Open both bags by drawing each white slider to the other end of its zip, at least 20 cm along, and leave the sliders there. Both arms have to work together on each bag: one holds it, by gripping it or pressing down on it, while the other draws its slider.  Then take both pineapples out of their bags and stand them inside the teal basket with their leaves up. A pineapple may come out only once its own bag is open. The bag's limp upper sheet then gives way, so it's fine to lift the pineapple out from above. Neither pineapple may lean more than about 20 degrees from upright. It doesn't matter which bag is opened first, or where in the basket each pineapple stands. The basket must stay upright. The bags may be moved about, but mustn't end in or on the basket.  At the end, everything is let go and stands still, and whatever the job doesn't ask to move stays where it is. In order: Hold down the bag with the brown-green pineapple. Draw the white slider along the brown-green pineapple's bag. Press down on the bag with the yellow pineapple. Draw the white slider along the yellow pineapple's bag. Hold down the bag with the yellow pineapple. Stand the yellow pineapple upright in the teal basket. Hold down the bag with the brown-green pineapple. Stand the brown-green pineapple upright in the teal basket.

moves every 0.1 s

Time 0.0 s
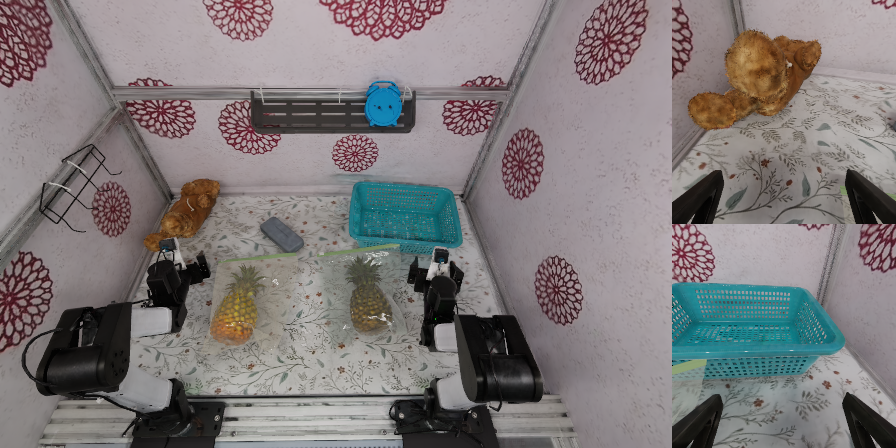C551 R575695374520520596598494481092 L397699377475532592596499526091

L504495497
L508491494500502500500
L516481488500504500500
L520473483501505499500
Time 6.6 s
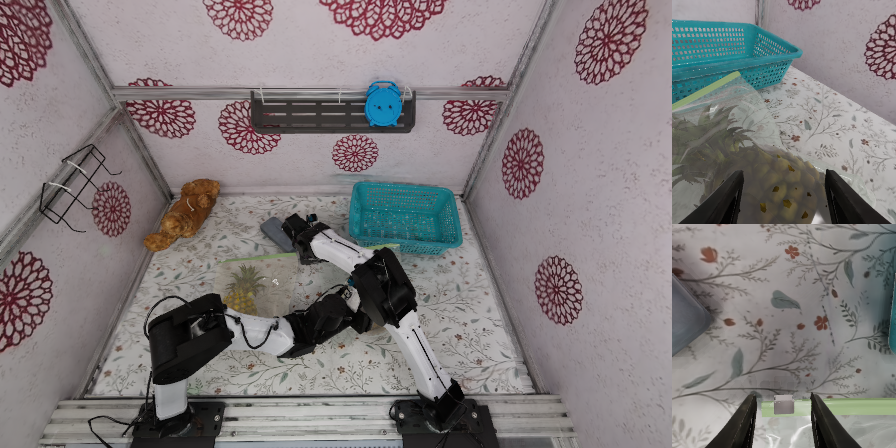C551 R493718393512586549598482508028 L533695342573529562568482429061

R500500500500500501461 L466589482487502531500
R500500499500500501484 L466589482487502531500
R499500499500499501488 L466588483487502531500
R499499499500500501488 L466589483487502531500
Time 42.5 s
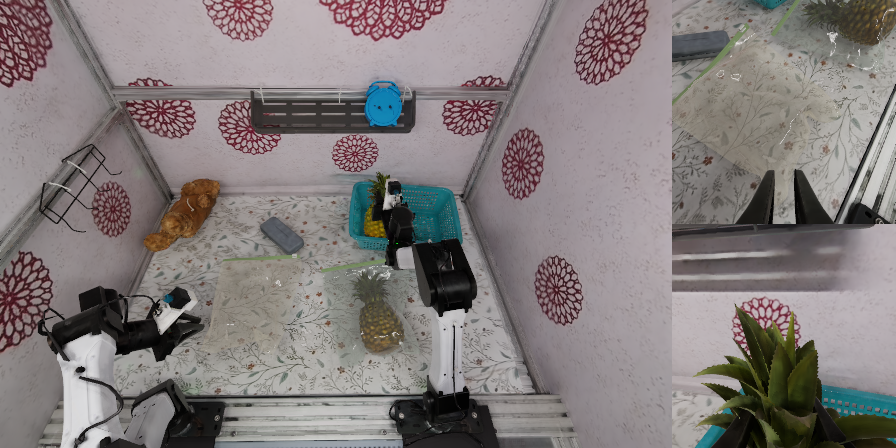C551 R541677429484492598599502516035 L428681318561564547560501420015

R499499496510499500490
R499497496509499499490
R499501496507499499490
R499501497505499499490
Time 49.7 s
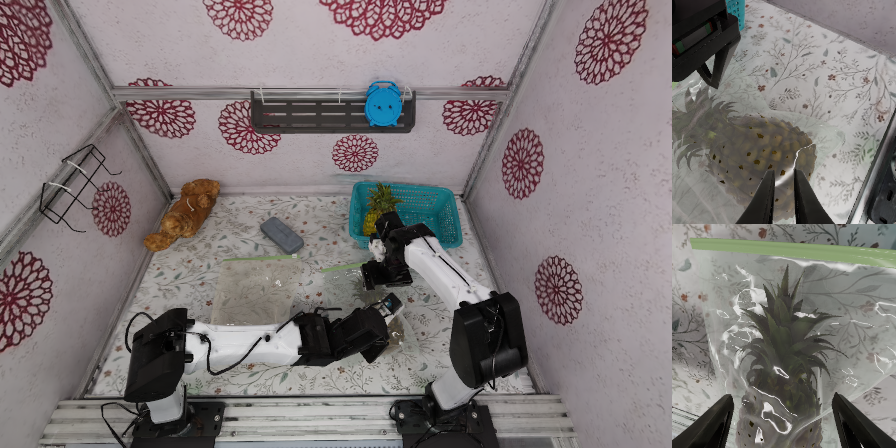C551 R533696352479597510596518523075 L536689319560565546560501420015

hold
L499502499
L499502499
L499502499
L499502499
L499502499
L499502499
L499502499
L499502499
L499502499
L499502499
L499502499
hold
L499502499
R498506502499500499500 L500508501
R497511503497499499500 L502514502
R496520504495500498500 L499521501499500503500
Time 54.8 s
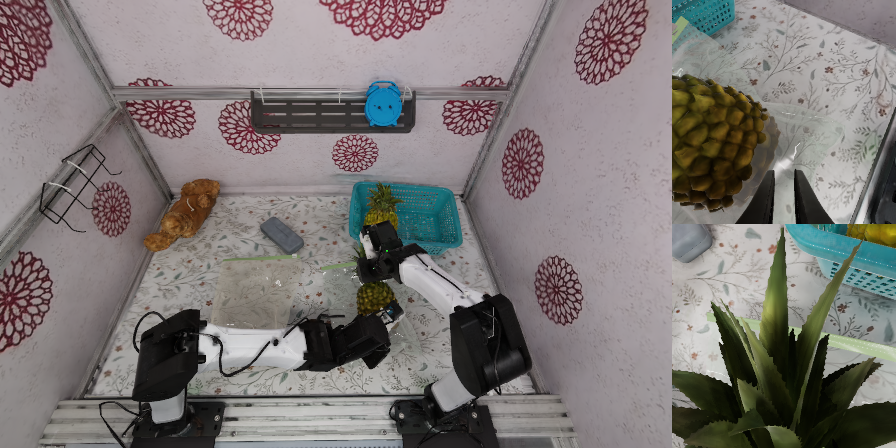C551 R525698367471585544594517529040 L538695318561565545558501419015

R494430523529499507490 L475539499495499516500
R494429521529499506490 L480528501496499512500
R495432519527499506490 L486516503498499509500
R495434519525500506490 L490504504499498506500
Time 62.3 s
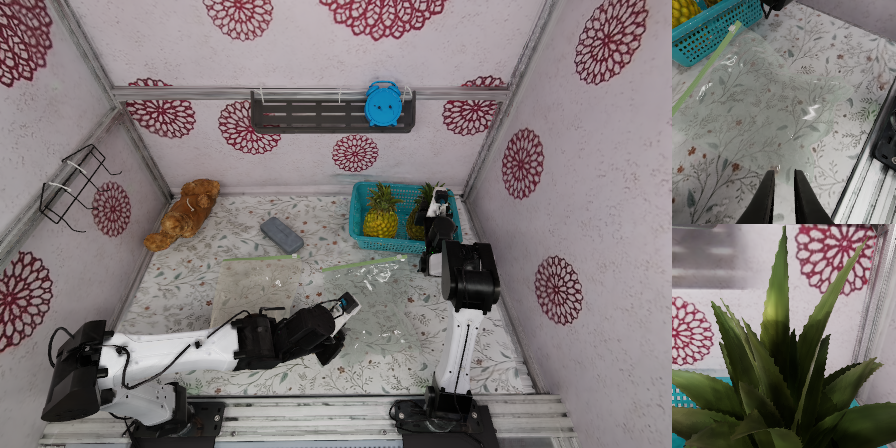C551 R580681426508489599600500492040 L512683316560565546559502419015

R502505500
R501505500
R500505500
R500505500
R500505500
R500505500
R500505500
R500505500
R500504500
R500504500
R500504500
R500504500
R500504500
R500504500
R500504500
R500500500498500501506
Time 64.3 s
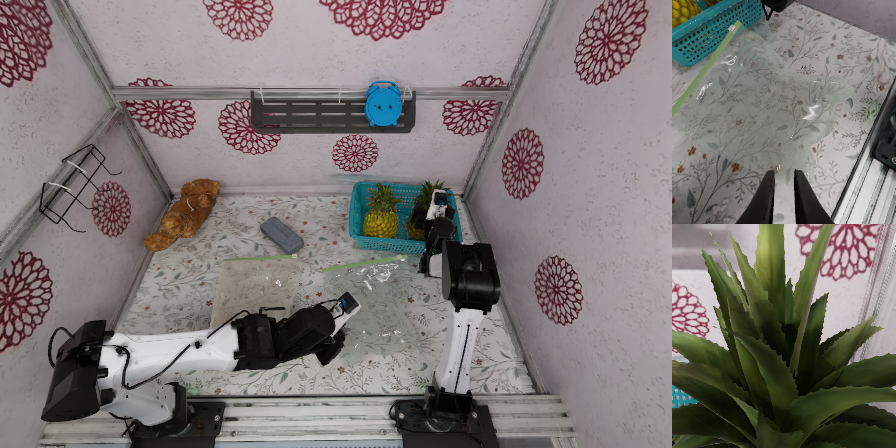C551 R581686426509496600600500491075 L512683316560565546559502419015

R499479501506500500500
R499473501508500500500
R499472501509500500500
R498470495508500500500
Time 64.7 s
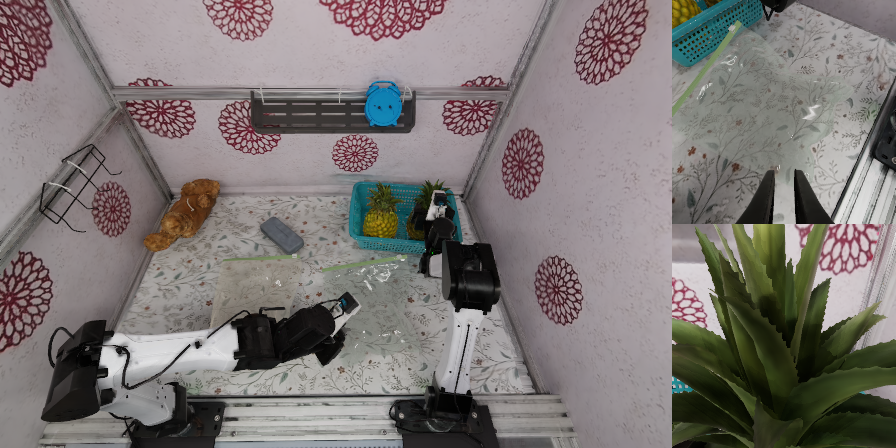C551 R581687426509498600600500491075 L512683316560565546559502419015

R498468489508500500500
R496465478508499500500
R495461470508499500500
R494457463506499500505
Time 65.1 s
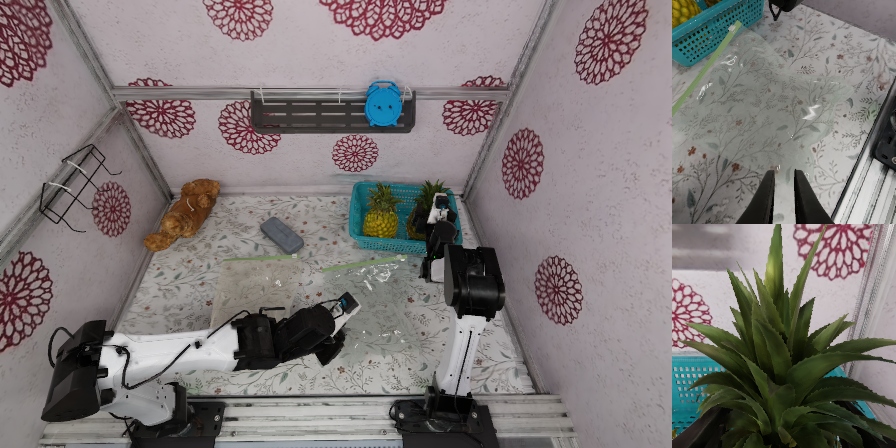C551 R580683419510497599600500490076 L512683316560565546559502419015

R494456459505499500505
R494459456500499501500
R494466456495499501500
R494476461491499502500
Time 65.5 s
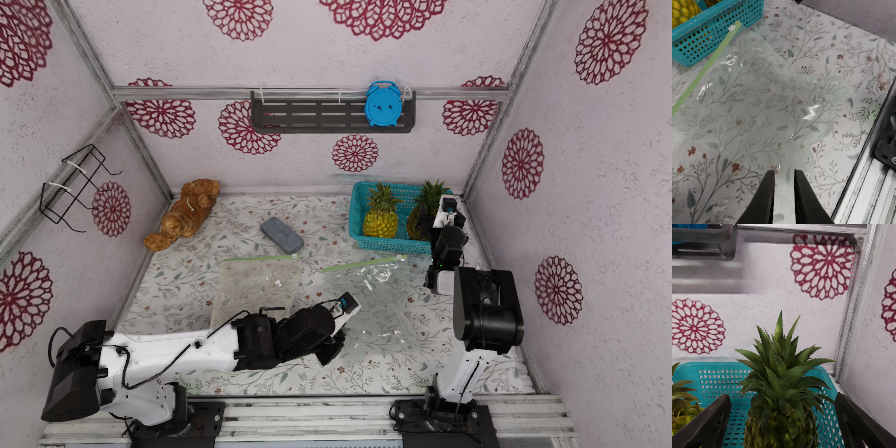C551 R579672407510496599600500490079 L512683316560565546559502419015

R495486466489499502500
R496498476489499502500
R497507482489499502500
R498510490491499502500
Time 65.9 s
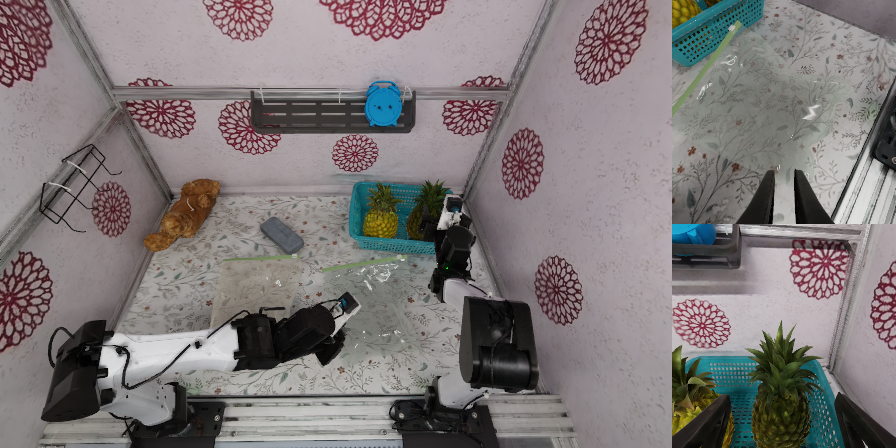C551 R578666398510504599600500490079 L512683316560565546559502419015

R498508493494499501500
R498502496
R498498496
R498494497
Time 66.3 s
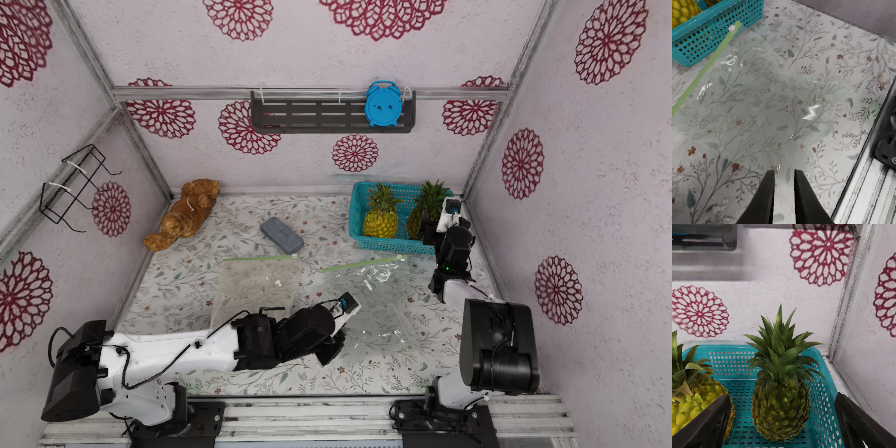C551 R578670397510509599599500490079 L512683316560565546559502419015

R498493497
R498493497
R498496498
R499498499
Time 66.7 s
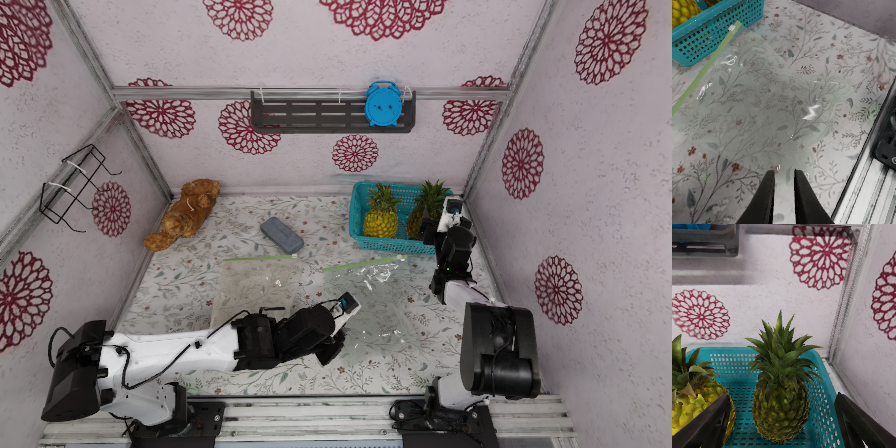C551 R578668396510508599600500490079 L512683316560565546559502419015

hold
hold
hold
hold
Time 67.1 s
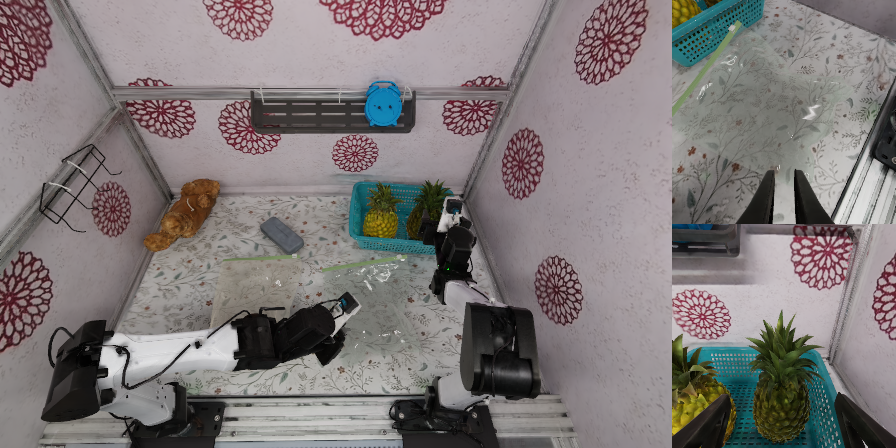C551 R578668396509508599600500491079 L512683316560565546559502419015

hold
hold
hold
hold
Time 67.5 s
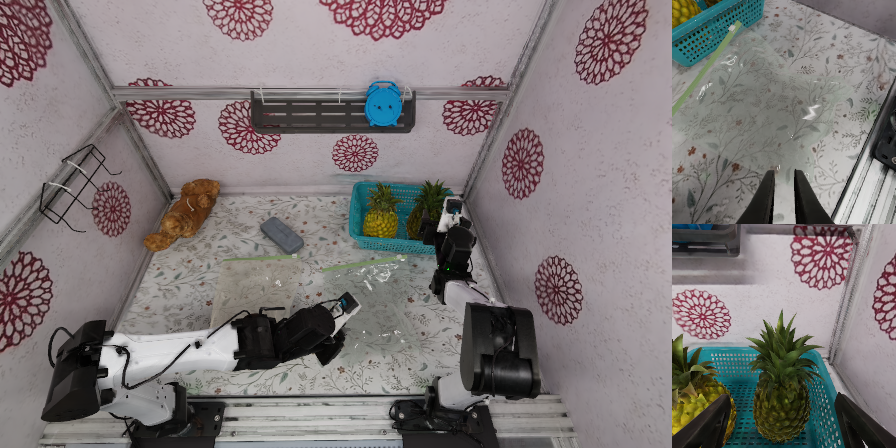C551 R578668396509508599600500491079 L512683316560565546559502419015

hold
hold
hold
hold
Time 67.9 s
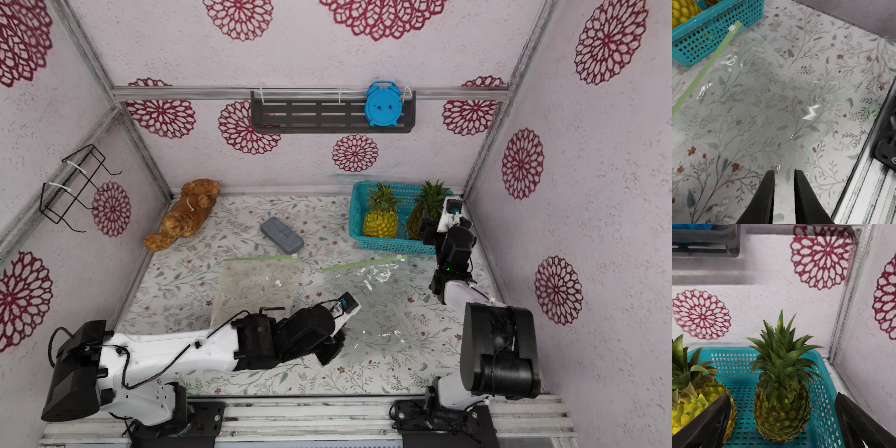C551 R578668396509508599600500491079 L512683316560565546559502419015

done
